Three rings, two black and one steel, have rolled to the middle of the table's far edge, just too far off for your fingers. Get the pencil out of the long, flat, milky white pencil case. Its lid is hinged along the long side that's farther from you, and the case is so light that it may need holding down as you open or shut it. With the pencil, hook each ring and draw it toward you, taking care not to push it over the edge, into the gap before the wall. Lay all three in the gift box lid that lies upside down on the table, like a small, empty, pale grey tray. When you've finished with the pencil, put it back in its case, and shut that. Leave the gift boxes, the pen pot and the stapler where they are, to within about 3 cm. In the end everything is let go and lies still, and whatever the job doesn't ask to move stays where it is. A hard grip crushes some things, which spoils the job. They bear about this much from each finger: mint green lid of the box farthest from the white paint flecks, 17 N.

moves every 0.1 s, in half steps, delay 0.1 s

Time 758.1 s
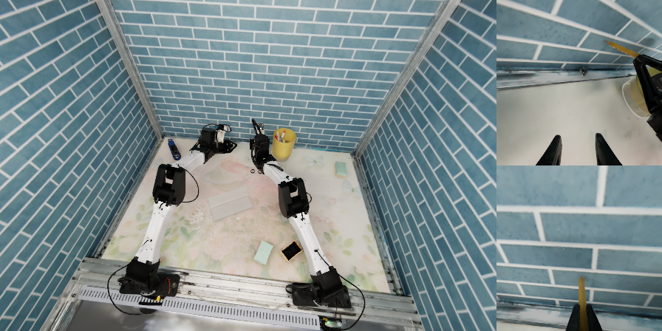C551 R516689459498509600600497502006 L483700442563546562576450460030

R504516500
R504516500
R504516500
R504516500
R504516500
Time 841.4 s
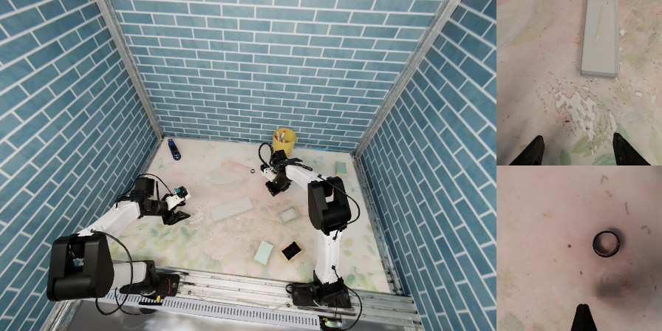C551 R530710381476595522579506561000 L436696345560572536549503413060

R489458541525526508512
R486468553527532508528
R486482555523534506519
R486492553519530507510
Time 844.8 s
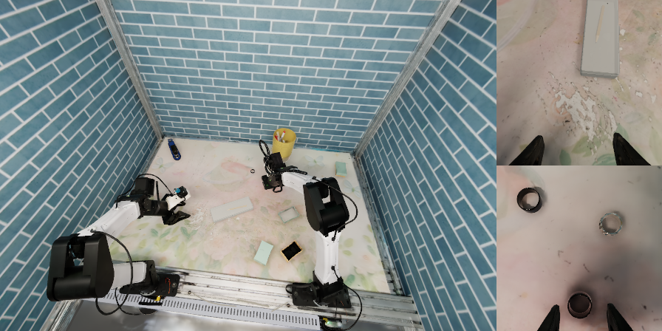C551 R527711395482583552595499533040 L436696345560572536549503413060

R496520498
R496516498
R498510498
R496506498
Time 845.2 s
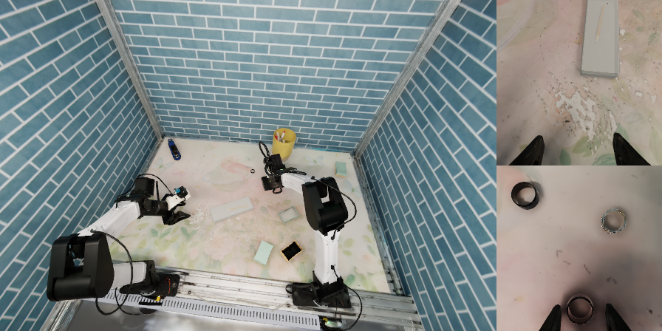C551 R527713395483583552595499532038 L436696345560572536549503413060

R496504498
R498506498
R498506496
R498506498
R498504498
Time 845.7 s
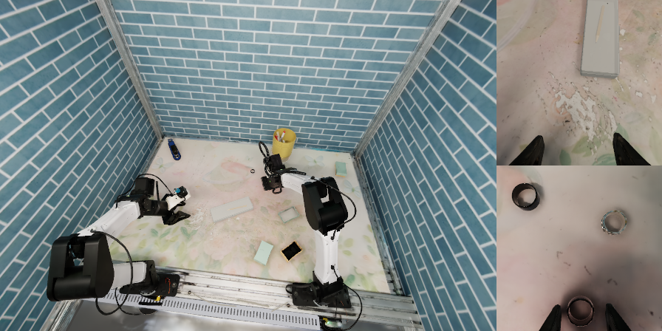C551 R527713395482583553595499532038 L436696345560572536549503413060

hold
hold
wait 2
R500500500500500500495
R500504502500500500495
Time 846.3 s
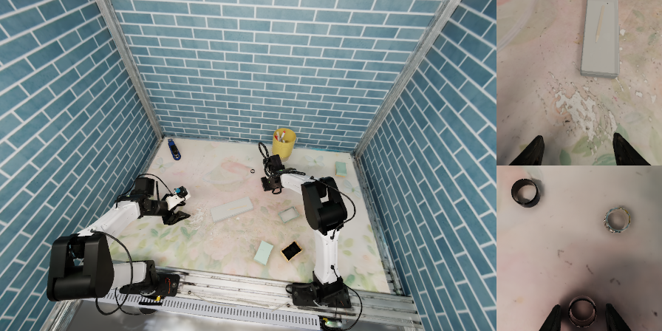C551 R526714395482584552595499533038 L436696345560572536549503413060

R500504502500500500492
R500504502500500500495
hold
hold
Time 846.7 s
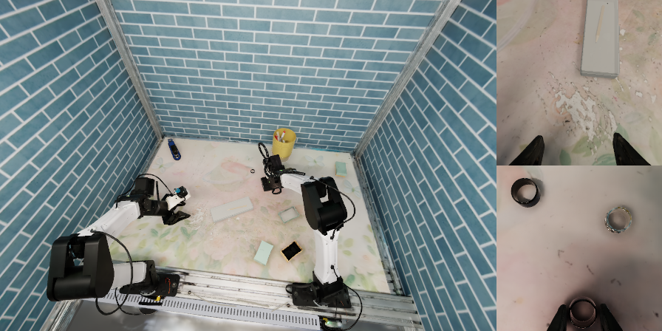C551 R526714395482584552594500533029 L436696345560572536549503413060

hold
hold
R502502500500500500472
R500502500500500500472
R502502498500500500479
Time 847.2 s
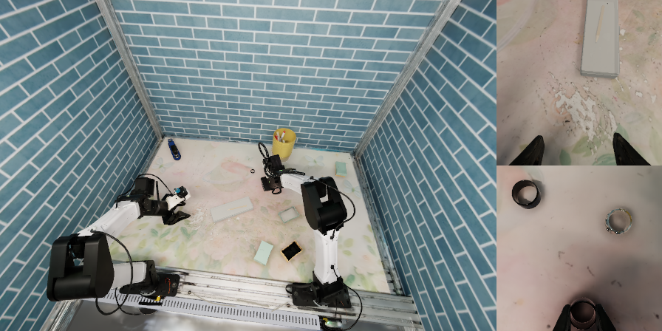C551 R526714395482583552594500533022 L436696345560572536549503413060

R502502498500500500480
R502502498500500498480
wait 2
R502488498
R502474498
R502450498
R502426498
R500404500
R496384504
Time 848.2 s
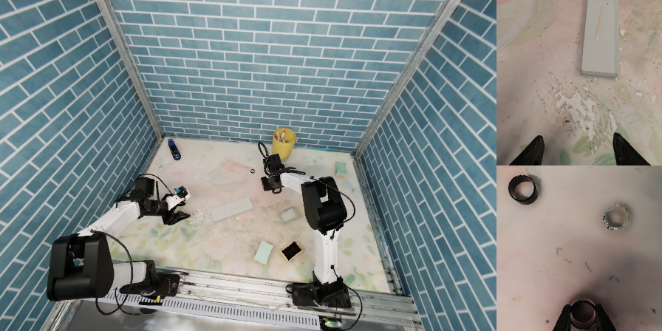C551 R527714394484585551595499532022 L436696345560572536549503413060

R496394504506498504490
R496416502506498504490
R498442498
R498456496
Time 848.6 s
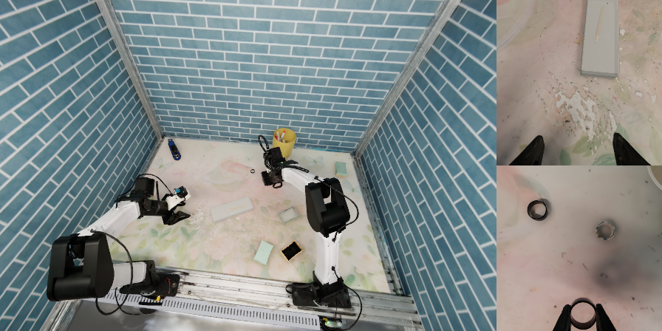C551 R527705395484585550595499532022 L436696345560572536549503413060

R496454500506498504490
R494452504506498504490
R495454506508498503490
R495462508506498504490
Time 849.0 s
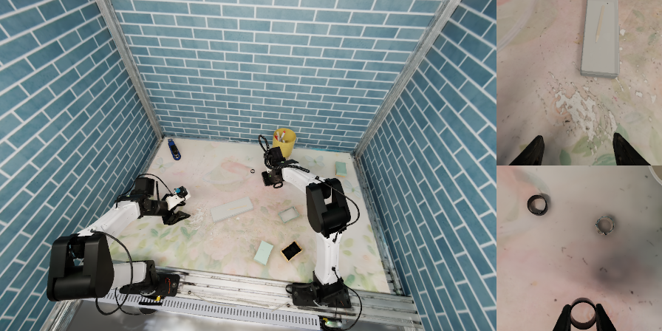C551 R527703394484585550595499532022 L436696345560572536549503413060

R496478504
R498496500
R500506496
R500508498
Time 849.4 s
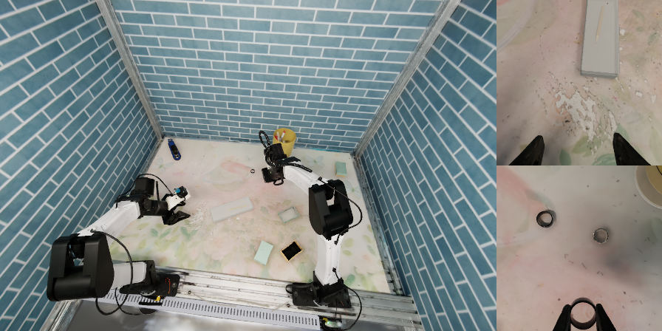C551 R526698396483583553595499532022 L436696345560572536549503413060

R500506498
R500506500
R500506500
R500506500
R500506500
R500506500
R500506500
R510496475496498498490
R520486452494496498490
R530480425490494497490
R537472413490492495490
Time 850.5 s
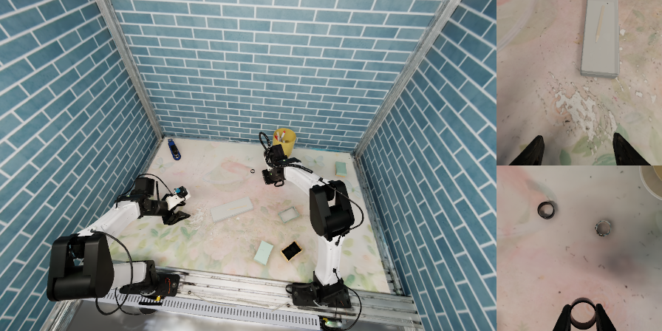C551 R527699393483584551594499534022 L436696345560572536549503413060

R537478411490492495490
R541494408488492495490
R538508425486494495490
R538514425486494495490
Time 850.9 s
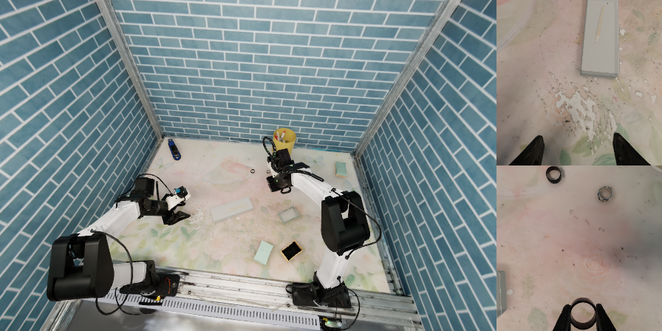C551 R531694380482587547592499538022 L436696345560572536549503413060

R538514421486492495490
R536512423488494495490
R536510421488492495490
R536510425490492495490
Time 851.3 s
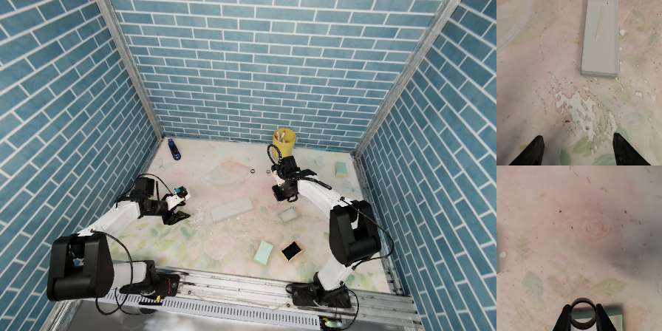C551 R536696368483590540591499542022 L436696345560572536549503413060

R534514425488494495490
R531520435488494497490
R524524448490496497490
R520528454490496499490
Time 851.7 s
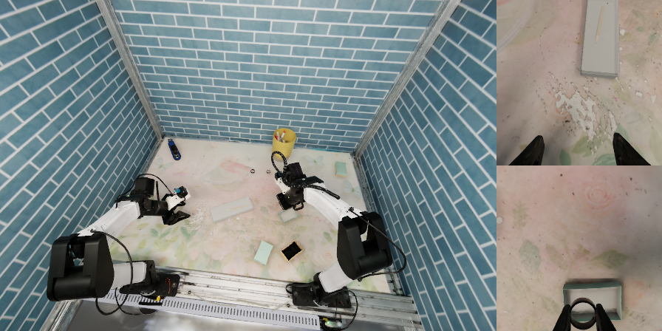C551 R540697360483592536589499545022 L436696345560572536549503413060

R515522465492498499490
R512520479
R509520487
R507522491
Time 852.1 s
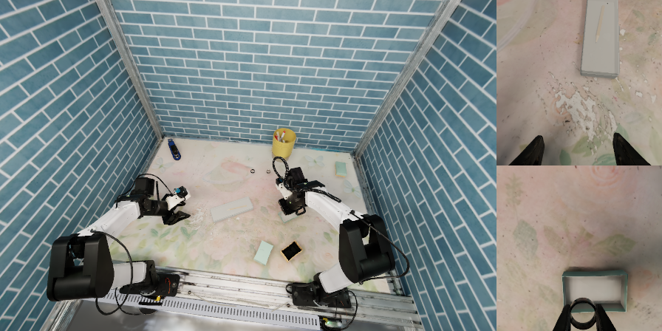C551 R542700355483593532588500547022 L436696345560572536549503413060

R505522494
R506522498
R506526498
R506522498
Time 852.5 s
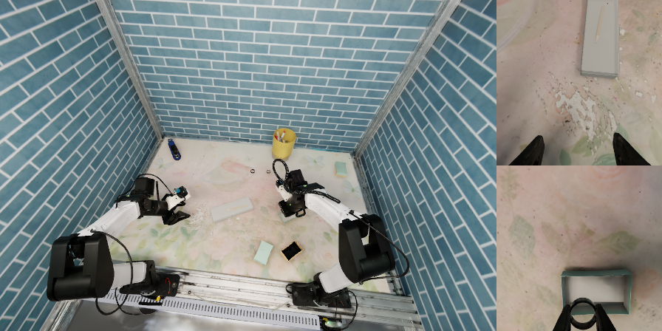C551 R542703354483593532588500547022 L436696345560572536549503413060

R506518498
R506516498
R506516496
R505514494
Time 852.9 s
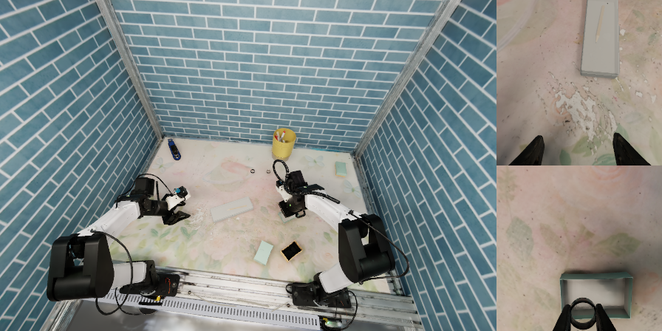C551 R542704354483593533588500547022 L436696345560572536549503413060

R502510496
R500506498
hold
hold
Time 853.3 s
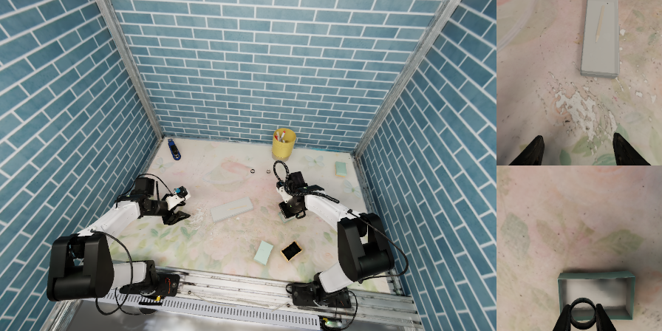C551 R543705354483593532589500546022 L436696345560572536549503413060

hold
R504518498
R506534498500498500490
R506542496
R502536500
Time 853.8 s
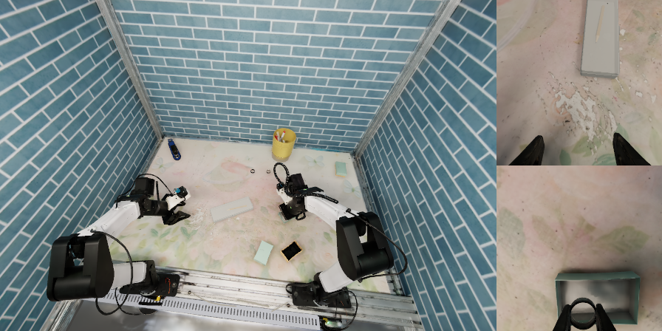C551 R543709352483594531589501546022 L436696345560572536549503413060

R493518513
R486506523506498502490
R488504521
R491504517
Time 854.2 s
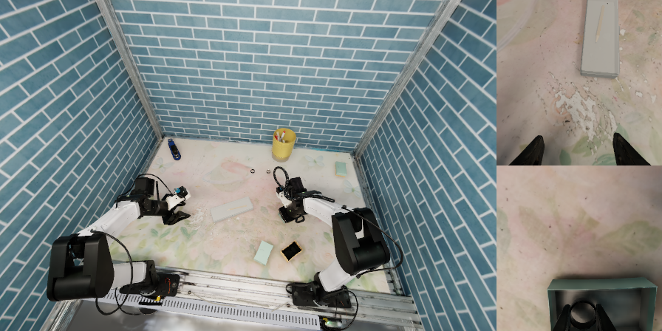C551 R544714352483594530588501547022 L436696345560572536549503413060

R493498515
R495500510
R496500506502500500514
R496500504500500500511
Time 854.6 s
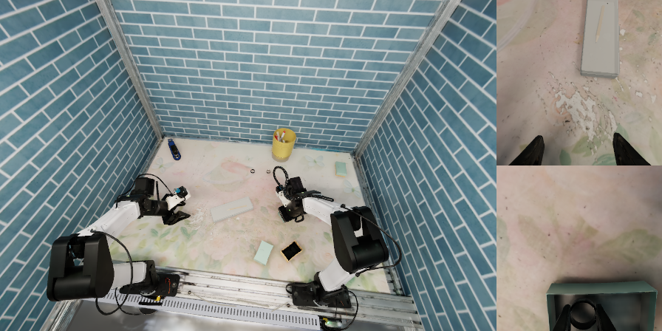C551 R543714354483593532588500547022 L436696345560572536549503413060

R496500502500500500510
R496498502
R496494504
R496494504
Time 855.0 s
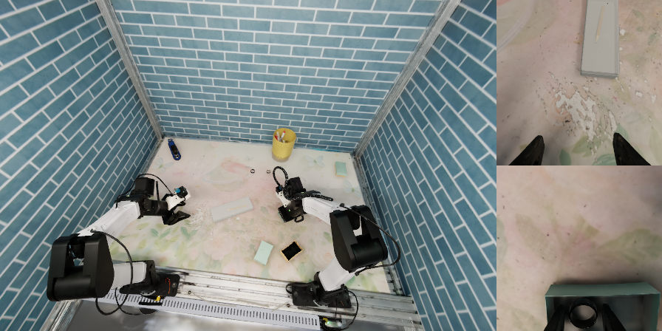C551 R543714354483593531588501547033 L436696345560572536549503413060

R496448504
R496400504
R494380521506504502500
R492386529508508501500
R491440539502510500500
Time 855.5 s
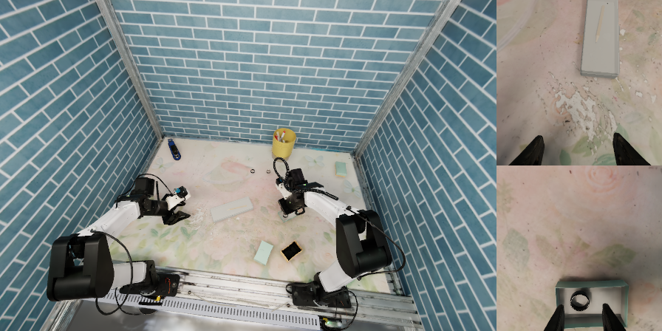C551 R542701359482591536589500547033 L436696345560572536549503413060

R490486547496510498500
R489512557494510498500
R487520567496510498500
R484510576502510500500
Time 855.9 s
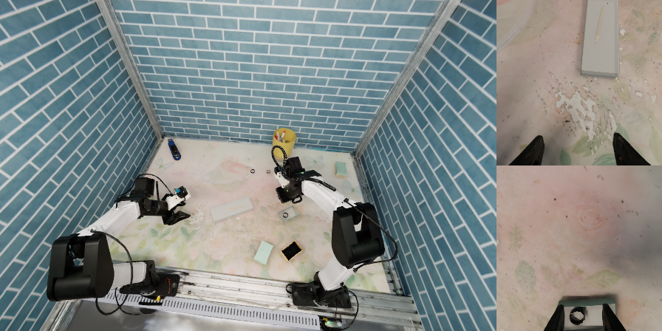C551 R539697367482591538590500544033 L436696345560572536549503413060

R483502582506510502500
R483502586508510501506
R481504590508510501506
R481504590508510501500
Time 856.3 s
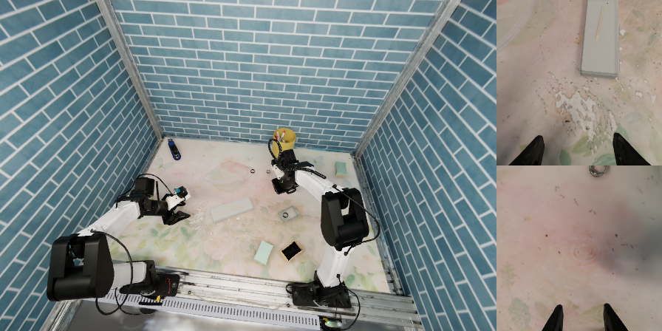C551 R536700381482590539592500540037 L436696345560572536549503413060

R481504590508510501500
R481504588508512501500
R481506586506512502500
R483508584506510500500
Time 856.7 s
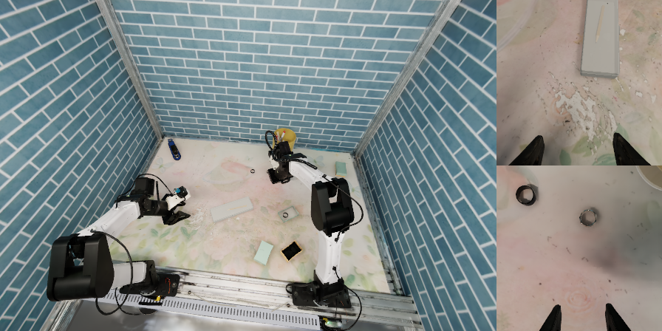C551 R533701396483588544593500537038 L436696345560572536549503413060

R484510576504510500500
R487512563502510500500
R492512547498508498500
R496522528498508498500
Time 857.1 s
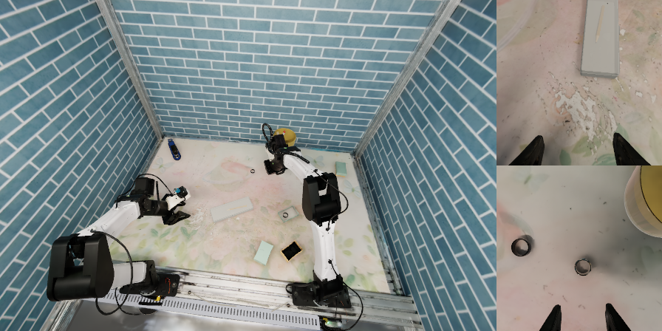C551 R530702410483586548594500534038 L436696345560572536549503413060

R499530514498508498500
R500536506498508498500
R499534510500506498500
R499534510
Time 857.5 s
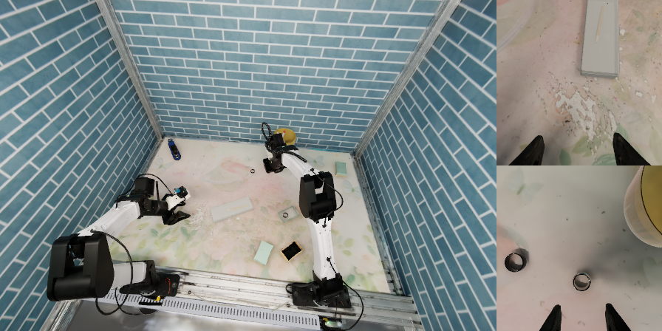C551 R529704413484586548595500531038 L436696345560572536549503413060

R499532510
R499528512502506500500
R499528512502506500500
R499526510502506500500
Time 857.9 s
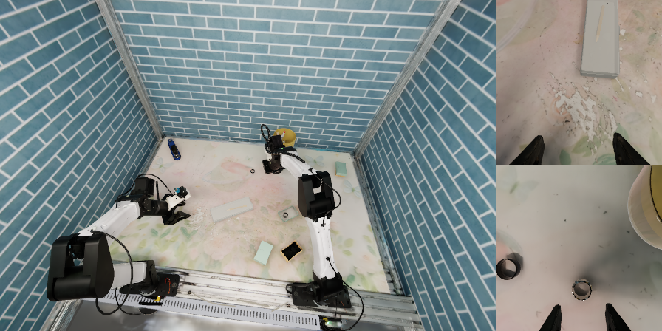C551 R529707414484586549595500531038 L436696345560572536549503413060

R500522506
R500518504
R500518502
R502518500
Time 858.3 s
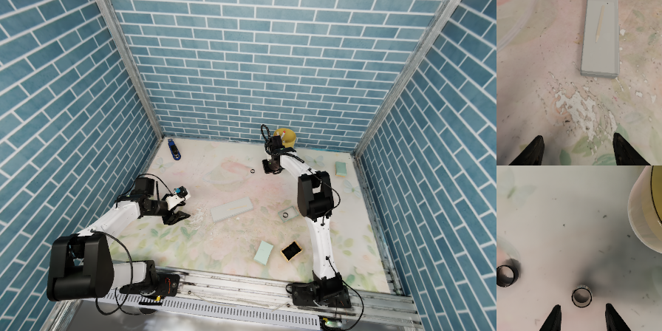C551 R529708415484585550596500530038 L436696345560572536549503413060

R502518500
R502516498
R502514498
R502508498
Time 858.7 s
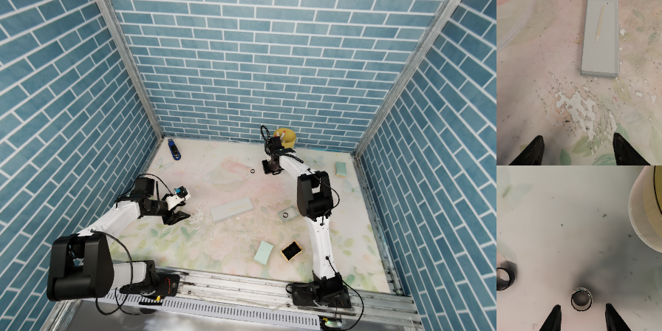C551 R529709415485585550596500529038 L436696345560572536549503413060

hold
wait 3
R498504502
R496510502
R494514504
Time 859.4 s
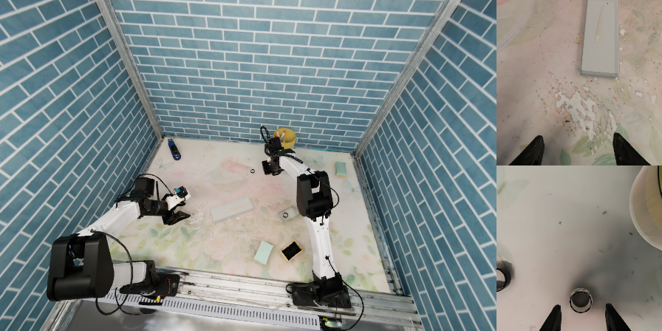C551 R529711415486586550596500528038 L436696345560572536549503413060

R496518502
R498520502
R498516502
R500512502
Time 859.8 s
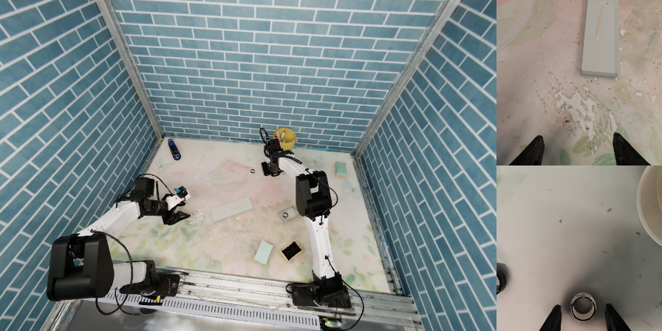C551 R528713415486586549596500528038 L436696345560572536549503413060

R500506502
hold
hold
hold
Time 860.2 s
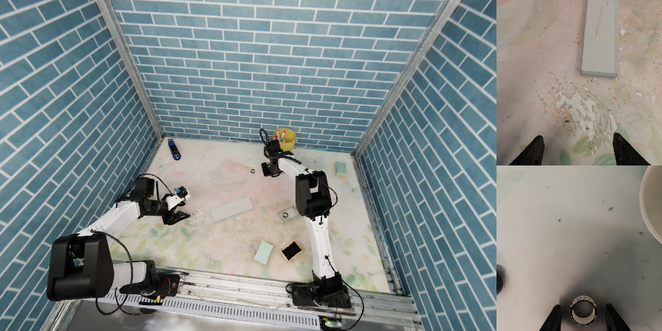C551 R528714415486586550596500528038 L436696345560572536549503413060

R500504502500500500495
R498506502500500500495
R500506502500500500492
R500504502500500500495
R500504500
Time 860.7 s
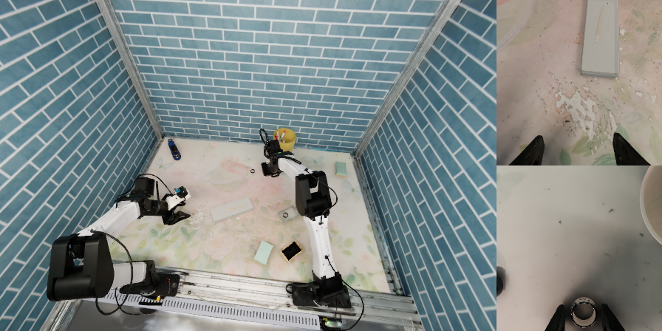C551 R528714415486585550596500528030 L436696345560572536549503413060

R500504500
R500504500
R500504500
R500504500498500500471
R500504500498500498471
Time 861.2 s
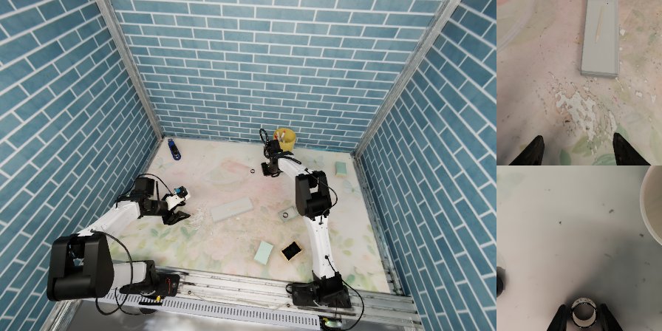C551 R528714416485585550596500528025 L436696345560572536549503413060

R502504500498500498481
R502504498498500498481
R504504496498500498481
R502504496
